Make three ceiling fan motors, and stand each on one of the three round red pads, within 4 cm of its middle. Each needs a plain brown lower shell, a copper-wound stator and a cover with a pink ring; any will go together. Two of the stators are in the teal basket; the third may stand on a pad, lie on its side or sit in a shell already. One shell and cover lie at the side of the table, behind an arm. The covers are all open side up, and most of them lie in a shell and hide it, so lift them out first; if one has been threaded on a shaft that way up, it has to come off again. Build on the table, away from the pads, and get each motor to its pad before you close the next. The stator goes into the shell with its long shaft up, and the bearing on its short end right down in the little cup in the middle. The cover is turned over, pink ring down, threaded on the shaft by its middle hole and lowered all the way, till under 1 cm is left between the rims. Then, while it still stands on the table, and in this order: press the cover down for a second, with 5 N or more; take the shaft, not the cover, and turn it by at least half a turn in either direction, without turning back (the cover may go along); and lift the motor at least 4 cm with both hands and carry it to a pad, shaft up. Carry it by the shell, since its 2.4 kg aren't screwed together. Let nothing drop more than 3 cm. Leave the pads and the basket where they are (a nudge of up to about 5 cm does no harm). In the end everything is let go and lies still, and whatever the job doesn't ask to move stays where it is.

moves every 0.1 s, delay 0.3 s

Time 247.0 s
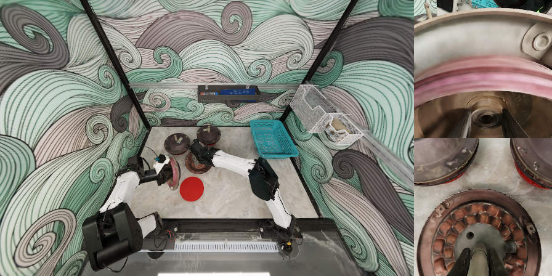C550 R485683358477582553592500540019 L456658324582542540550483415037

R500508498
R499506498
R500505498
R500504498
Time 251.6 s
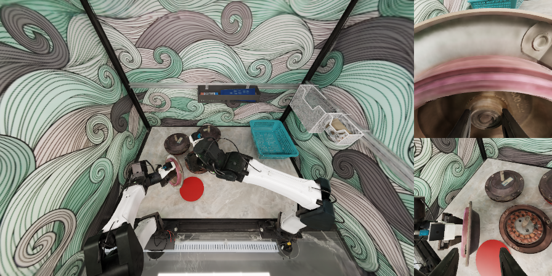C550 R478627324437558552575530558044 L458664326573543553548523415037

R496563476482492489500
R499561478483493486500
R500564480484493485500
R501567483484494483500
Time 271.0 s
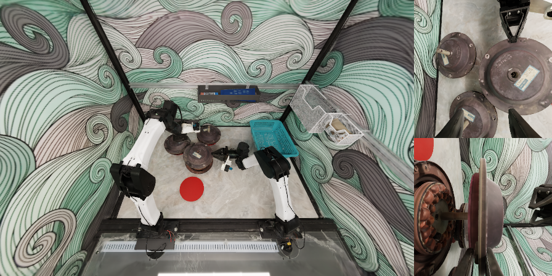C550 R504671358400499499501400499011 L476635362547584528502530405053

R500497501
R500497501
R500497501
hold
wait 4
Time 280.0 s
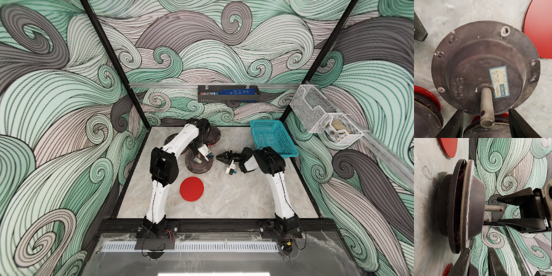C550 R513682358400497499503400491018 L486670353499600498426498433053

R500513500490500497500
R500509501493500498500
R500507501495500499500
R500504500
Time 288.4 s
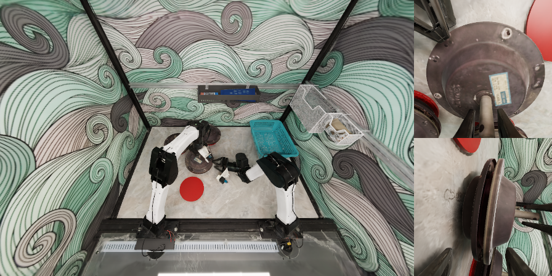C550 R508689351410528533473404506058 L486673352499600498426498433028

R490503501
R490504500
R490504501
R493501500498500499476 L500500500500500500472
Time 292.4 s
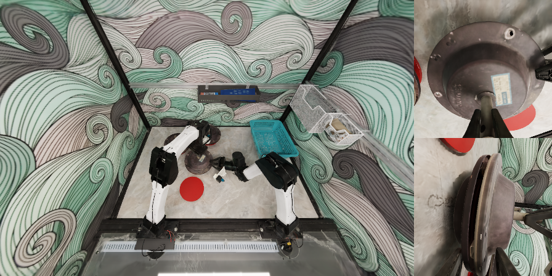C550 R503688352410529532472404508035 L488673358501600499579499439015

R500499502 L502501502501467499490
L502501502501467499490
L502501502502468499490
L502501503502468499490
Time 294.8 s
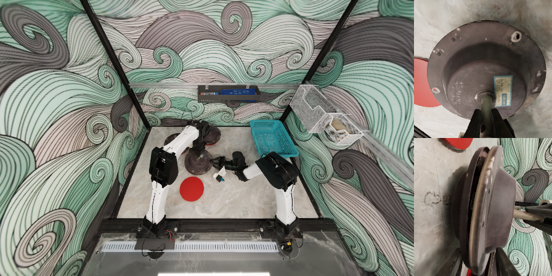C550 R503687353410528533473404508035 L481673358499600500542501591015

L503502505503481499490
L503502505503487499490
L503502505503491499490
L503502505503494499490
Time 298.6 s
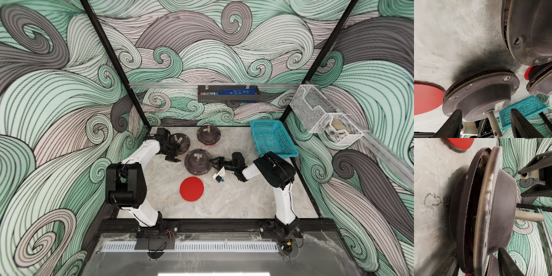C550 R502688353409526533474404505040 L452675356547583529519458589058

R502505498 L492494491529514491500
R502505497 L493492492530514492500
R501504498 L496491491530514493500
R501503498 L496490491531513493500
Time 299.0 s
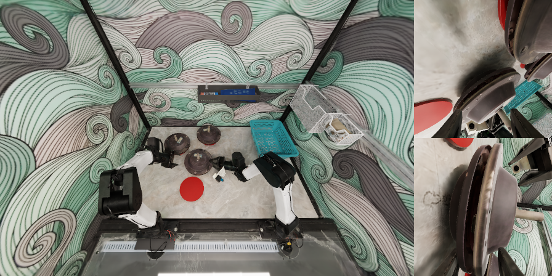C550 R503688353410526534474404505040 L449680353559570540521439576058

R501503499 L499491488531513494500
R500502499 L500490487532513494500
R500502499 L502489487533513495500
R500502499 L503489487533512495500
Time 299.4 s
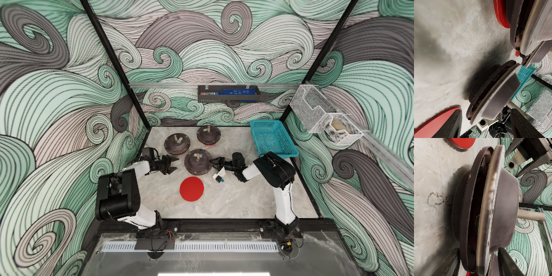C550 R503689353410527534473404505040 L448683349567557547522424561058

R500502499 L506491487531512496500
R500502499 L508493487528512496500
R500502499 L511494492523510497500
R500502499 L512493496519508497500
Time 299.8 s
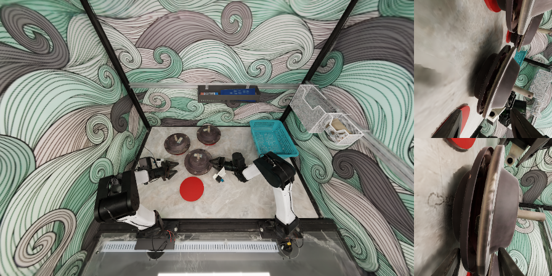C550 R503689353410527534474404505040 L449684344574541553522410538058

R500502499 L509491500515506498500
L508491504511504499500
L507491505507503499500
L507494505504502499500
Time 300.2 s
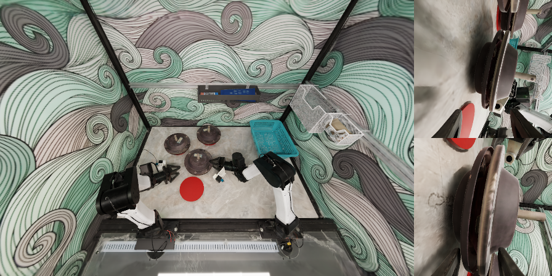C550 R503689353410527533473404506040 L453685340580528553522404518058

L507497504
L506499504
L505500504
L502500504
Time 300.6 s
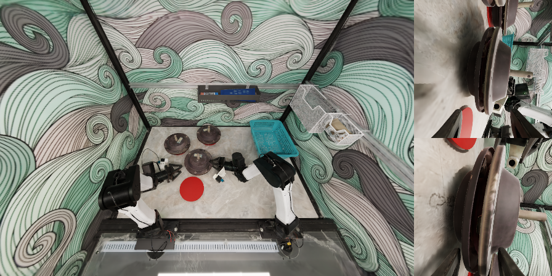C550 R503689353410527533473404506040 L456684342581525553522403512058

L499500503
L497500502
L497501500
L497501500
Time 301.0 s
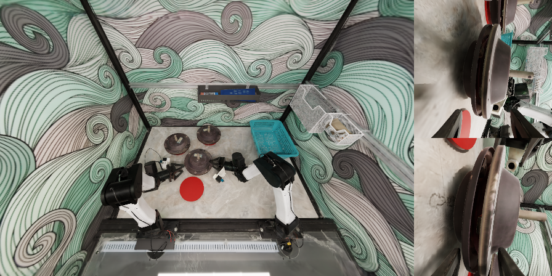C550 R503689353410527533473404506040 L458684343582524552521403511058

L498502499
L498501499
L498501499
L498501499
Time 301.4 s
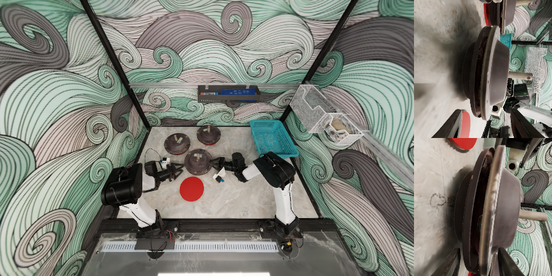C550 R503689353410527533473404506040 L458684344582524553521403511058

hold
hold
L499498501
L499498501
L499498502
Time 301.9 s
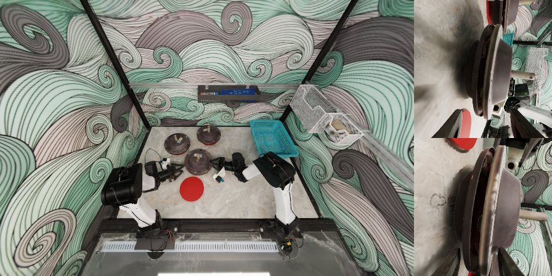C550 R503689353410527533473404506040 L458684343582525552521403513058

R500500498 L502503504
R499500495 L505508505
R498500493 L505508505
R497499493 L504506503
R497496496 L503501502
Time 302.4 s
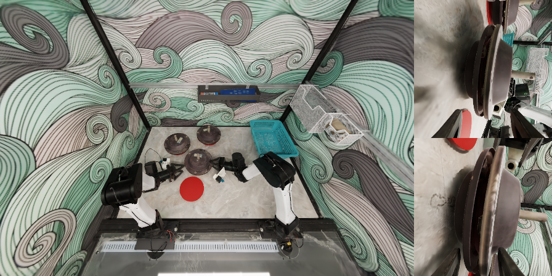C550 R503690352410528533473404507040 L458685344581524553522403512058

R498494500 L503501501
R499493502 L503501500
R499493503 L503502500
R499493503 L503502500
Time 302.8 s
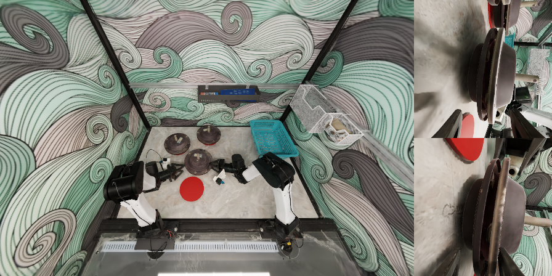C550 R503691350410529531472404508040 L458686344581524553522403511058

R499493503 L502502499
R499494502 L505502502
R499495502 L509501505
R500496501 L513501507
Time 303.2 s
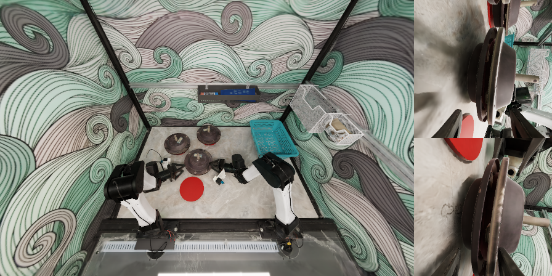C550 R503691350410528532473404508040 L458686344581524553522403511058

R500496501 L512500510
R500496501 L506499509501499500482
R500497501 L501498508502498500482
R500497500 L498496508502498500490
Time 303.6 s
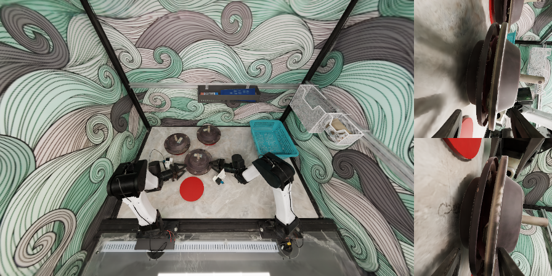C550 R503690350410528533473404507040 L462687345582525551521403513058

R500497500 L498496506
R500497501 L499497505
R500497500 L499498504
R500498500 L499498504
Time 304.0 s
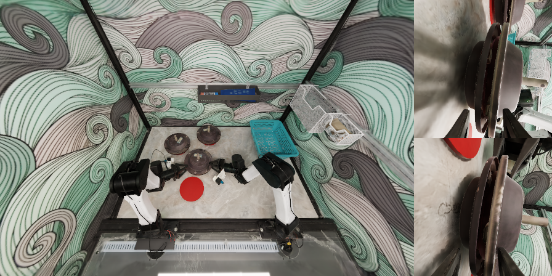C550 R503690350410528533473404507040 L463687346582525552521403513040

L500498503
R500500500499500500460 L500499502501500500460
R500501500499500499460 L500500500500500500460
R499500500500499500476 L501498499501501499477
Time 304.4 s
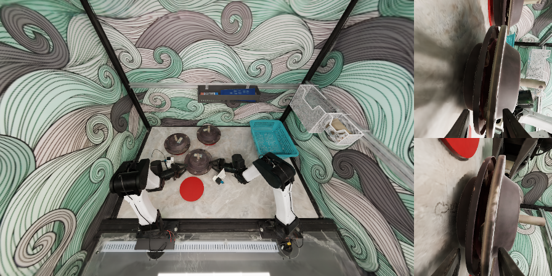C550 R503689350410527533473404506040 L463687347581524553521403512040

R500502499499499499476 L501498499501501499477
R500501499499499499476 L501498499501501499477
L501498499
L501498499
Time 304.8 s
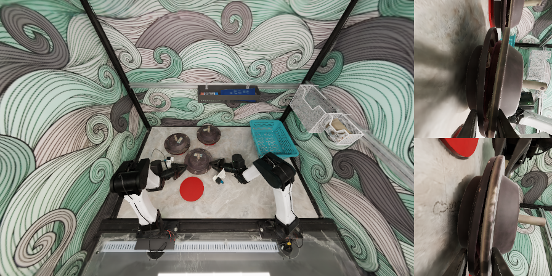C550 R503689351410527534473404506025 L463687347581525554521403512023

R500497499 L501493499
R500492499 L501489499
R500488499 L501484499
R500484499 L501480499
R499481500 L501476500503501501490
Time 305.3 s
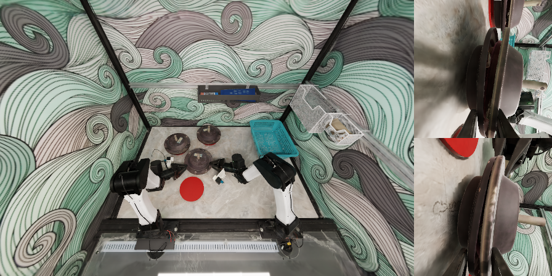C550 R503689351410528533473404507025 L463687347581524553521403513023

R499477501504499501490 L500473501505501501490
R498479503506499502490 L500474503507502501490
R498480504508499502490 L500475505510502502490
R498481506510500503490 L499476507512502502490
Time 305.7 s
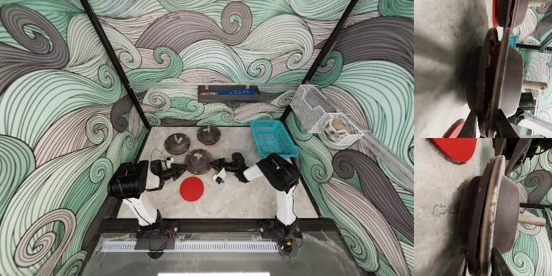C550 R503688349411532531471405514025 L463687346581528552519404521023

R498481506511500503490 L499476507513502502490
R498481506511500503490 L499476507513502502490
R498481506511500503490 L499476507513502502490
R498482506511500503490 L499477508513502502490
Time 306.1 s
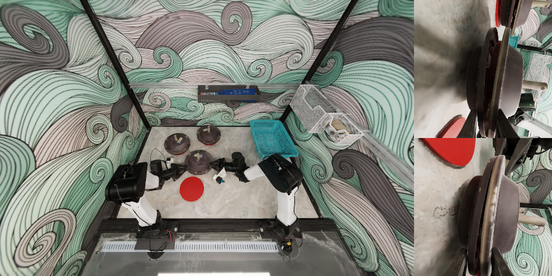C550 R503688349411533530471406516025 L463686345581529552519405523023

R498482507511500503490 L500478508513503502490
R498482507511500502490 L501478508514503501490
R498482507511500502490 L501479508514503501490
R498483508511500502490 L501479509514503501490
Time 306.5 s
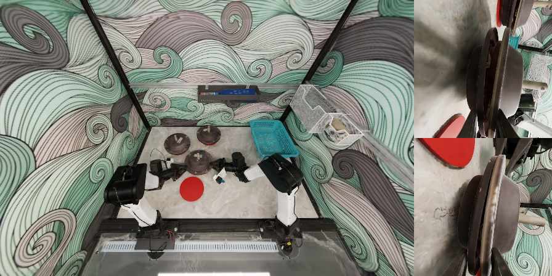C550 R503687348411533530471406517025 L463686345580530551519405525023

R498483507511499502490 L501480509514503501490
R498485507510499502490 L501482508513503501490
R497488506509499502490 L501484508512503501490
R497490504507499502490 L501487506510503500490
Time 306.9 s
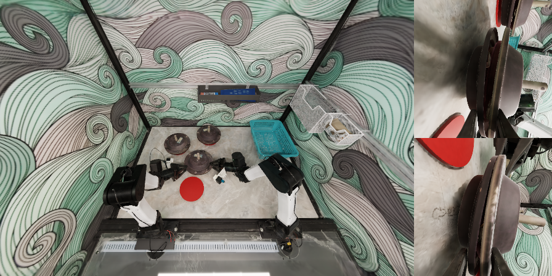C550 R503687348411533530471406516025 L463685345580530552520405524023

R497492503505499501490 L501489505507503500490
R498494502503499501490 L501491503506502499490
R498496501 L501493502504502499490
R498498500 L501495501503502499490
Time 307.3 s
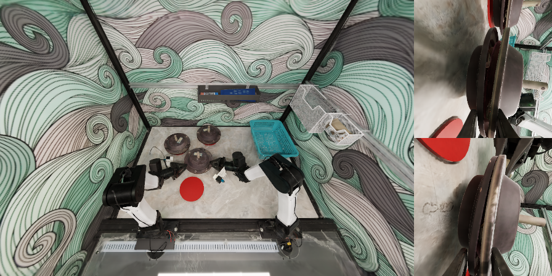C550 R503684350410530533472405509025 L463682346580527553521404517023

R498498500 L501495501
R498499500 L501496501
R498499499 L502496501
R499500499 L502497500
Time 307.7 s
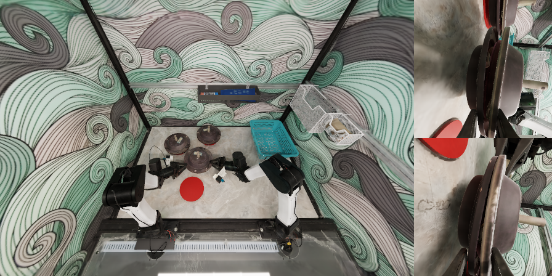C550 R503683350410529534472404508025 L463682347581526553522404515023

L502497500
L501498500
R499500498 L501498500
R499501498 L501498500
L501498500
L501498500
L501498500
L501498500
L501498500
L500498500
R498496499 L501494500
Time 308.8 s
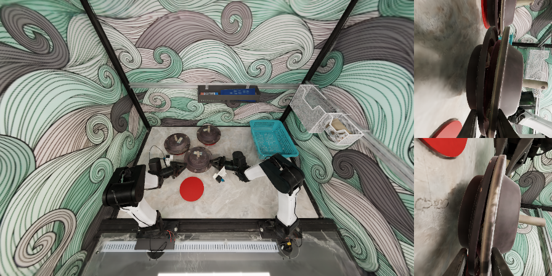C550 R503683351410529533472404507025 L463681347581526553522403514023

R497492499 L503490500500500499490
R495486497497500500490 L506485496498501499490
R494480495497501499490 L507479493496501499490
R493472488498503500490 L506473481497502499490
R492468482500505500490 L504471471498504499490
R491472474501507501490 L504478459497505498490
R491479467500508501490 L505489448495507497490
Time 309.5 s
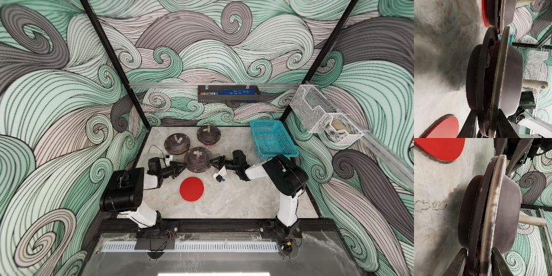C550 R503680350410530532471405509025 L463678346581527552521404517023

R493491471498507500490 L508502450492508496490
R493496472497507501490 L511509446490509495490
R492494473499508503490 L513510443490511494490
R492491474501509503490 L514508441492512493490
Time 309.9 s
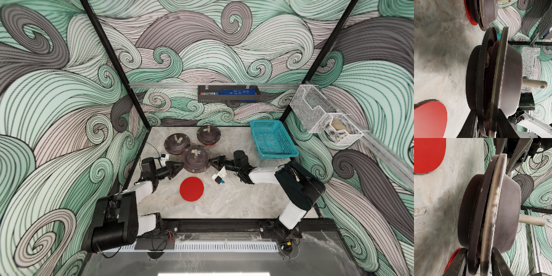C550 R501669343410528535472404505025 L461667339580524554521403512023

R489488472503509505490 L514501439495513491490
R487486471504510506490 L515495437498514488490
R488487476505509506490 L517494441498515487490
R487490476503509506490 L518493443497513484490
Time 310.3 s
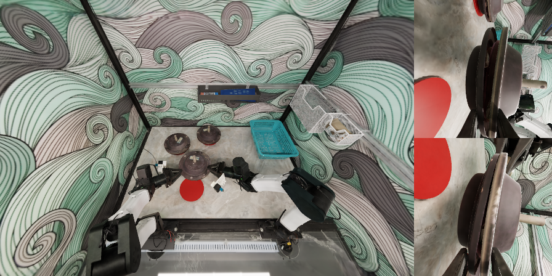C550 R499669332411530535472405509025 L459668328580526554521404517023

R486493476503508507490 L518492445497511481490
R484500475503508506490 L516493448495509481490
R483506474503507506490 L516492451494506480490
R485504482503506506490 L518490458494506480490
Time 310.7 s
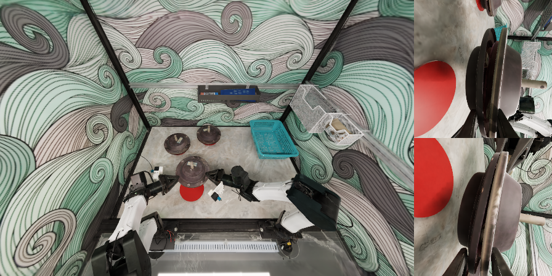C550 R496670321412530538472405509025 L456668317580527554521404516023

R486506485503503507490 L521495460491503479490
R490501490502502506490 L524490465490503479490
R492497494501502507490 L527486469489504479490
R494495495500502506490 L528484470488504479490
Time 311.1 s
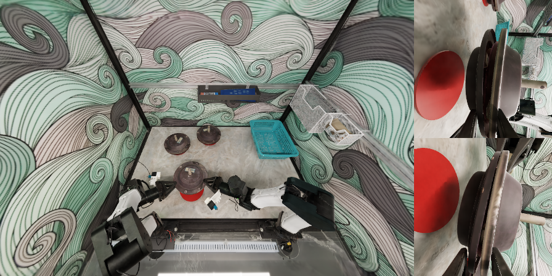C550 R493674315414529542472404508025 L453672312581526553522403513023

R494495496500502506490 L528484471487504479490
R493496496499502506490 L528484471485503478490
R493496496499501506490 L528485471484503478490
R493496496498501506490 L528485471484503478490
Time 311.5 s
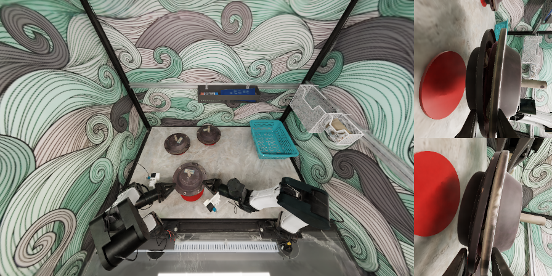C550 R493674314414527543472404506025 L453672311581524554523403509023

R493496496498501506490 L528485471484503478490
R493496496498501506490 L528485471484503478490
R493496496498501506490 L528485471484503478490
R493496496498501506490 L528485470484503478490
R493496496498501506490 L528485471484503478490
R493496496498501506490 L528485471484503478490
R500500500500500500490 L500500500500500500490
hold
L502499498
R499501498 L502500495
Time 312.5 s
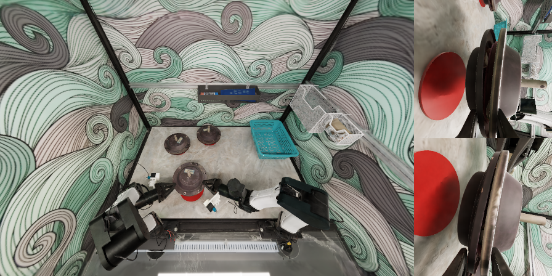C550 R493674314414527543472404506025 L453672312581524554523403508023

R500502497 L503501494497501498490
R500502497 L503501494497501498490
R500502497 L503501494497501498490
R500502497 L503501494497501498490
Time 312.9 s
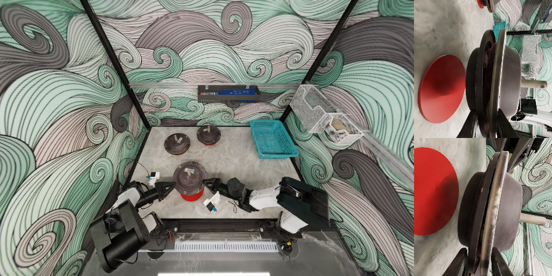C550 R493674315414527543473404505025 L453671313581524554524403507023

R500502497 L503501494497501498490
R500502497 L503501494497501498490
R500501498 L504500494497501498490
L504500495497501498490
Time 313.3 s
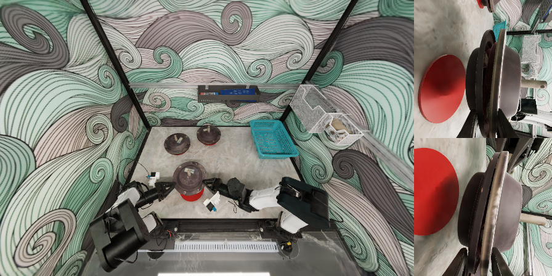C550 R493674314414527543472404505025 L453672312581523554524403507023

L504500495497501498490
L504500495497501498490
L504500496497501498490
L504501496496500498490
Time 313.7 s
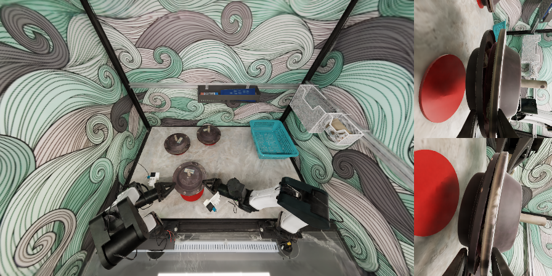C550 R493674314414527543472404505025 L452671312581523554524403506023

L504501496496500498490
L503501497496500498490
R500502499 L503503495496500498490
R499503497 L503504494497500498490
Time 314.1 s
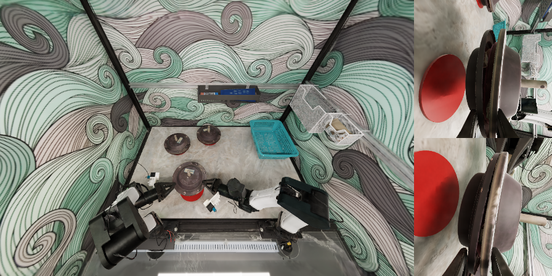C550 R493674314414527543472404505025 L452671312581523554524403506023

R498506496 L503506491496500498490
R498508495500500501490 L503508489496500498490
R496511494 L505511487495501498490
R496512494499499500490 L507512486494502497490
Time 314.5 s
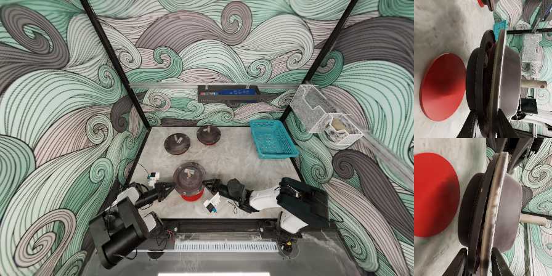C550 R493674313414527543473404506025 L453672311581524554524403506023

R496512494 L510514484494502497490
R496511493 L513515482493501496490
R495509494501499501490 L514517482495502497490
R493506495502500502490 L515519483496502498490
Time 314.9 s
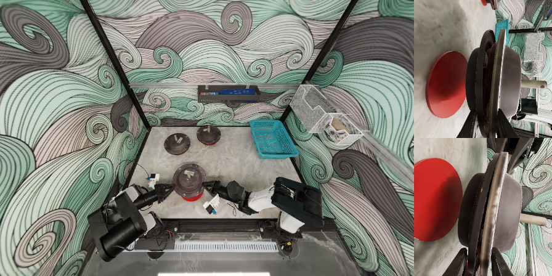C550 R492677312414527543474404507025 L452674310581525553525404507023

R492502497 L513515485496502498490
R492498497 L513511485495502498490
R492495498 L513508485495503497490
R492495499502499502490 L513507485495503497490
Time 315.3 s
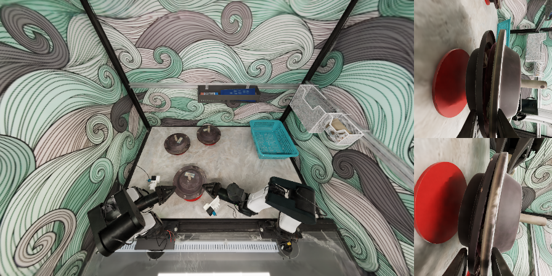C550 R493680311414527543474404508025 L453678309580526554526404507023

R492495499502499502490 L513507485495503497490
R492495499502499502490 L513507485495503497490
R492495499502499502490 L513507485495503497490
R492495499502499502490 L513507485495503497490
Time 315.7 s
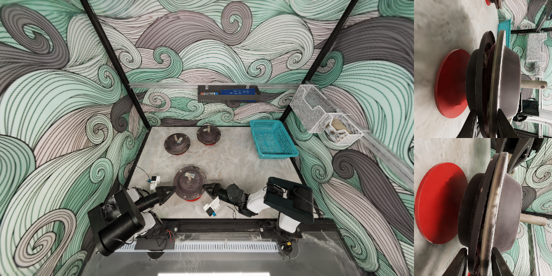C550 R493681310414527543474404508025 L453678309580526554526404507023

R492495499502499502490 L513507485495503497490
R492495499502499502490 L513507485495503497490
R492495499502499502490 L513507485494503497490
R492495499502499502490 L513507485494503497490
R492495499502499502490 L513507485494503497490
R500500500500500500490 L500500500500500500490
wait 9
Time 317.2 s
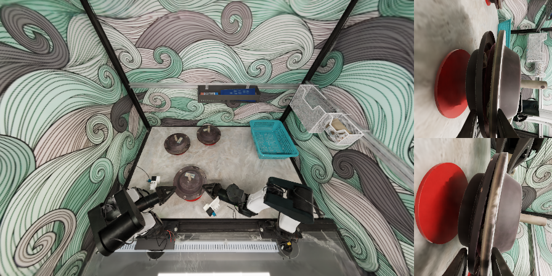C550 R493681310414527543474404508025 L453678309580526554526404507023

hold
hold
hold
hold
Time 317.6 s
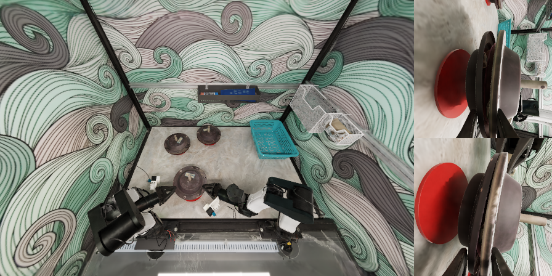C550 R493681310414527543474404508025 L453678309580526554526404507023

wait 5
R499504499 L500504499
R499508497 L500508499
R499511497 L501512498
R500513497 L501513497
R500513496 L502514497
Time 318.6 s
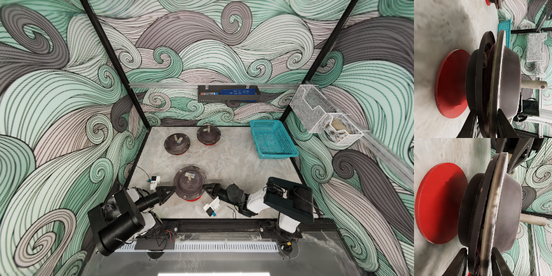C550 R493681310414527543474404508025 L452678309580526554526404506023

R501514496 L502514496
R501513496 L502514496
R501512496 L502513496
R501510496 L502511496
